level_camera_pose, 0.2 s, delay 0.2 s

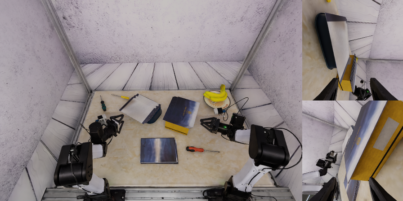R 296 768 498, -87 17 46, 31 92 25, 54. L -187 738 506, 54 16 83, 13 -99 11, 49. Camera 880, -1 75 66, 100 2 0
R574692375413517546531592525054 L453685377554516583513401511049

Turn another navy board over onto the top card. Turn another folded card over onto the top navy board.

R579692387412505547505600500050 L457694382554508584505400506050
